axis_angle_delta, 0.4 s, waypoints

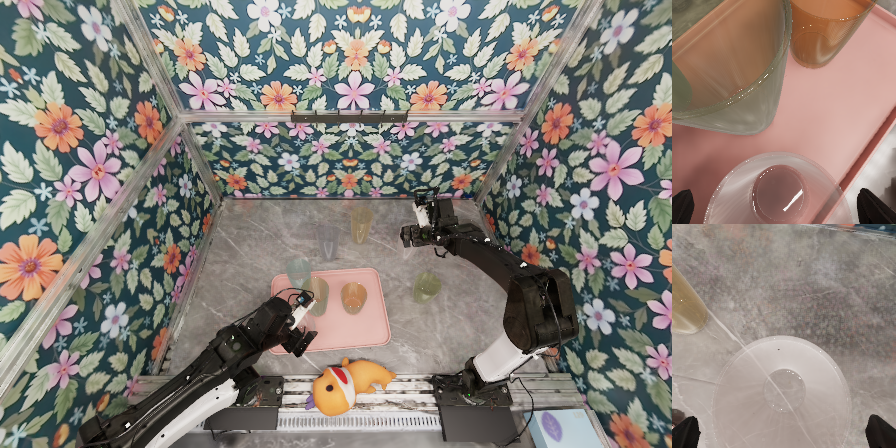R 435 -207 156, 62 15 -77, 22 -97 -1, 92. L 155 158 106, 48 -46 -75, -70 -71 -1, 93. Camera -119 63 888, 63 0 -78, -1 -100 0

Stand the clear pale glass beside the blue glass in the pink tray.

right position: 2.8 0.5 -2.5; rotation: -0.84 0.23 0.49 1.0; gripper: 9.3
left position: 0.4 0.1 5.7; rotation: 0.21 0.85 0.49 1.0; gripper: 9.3
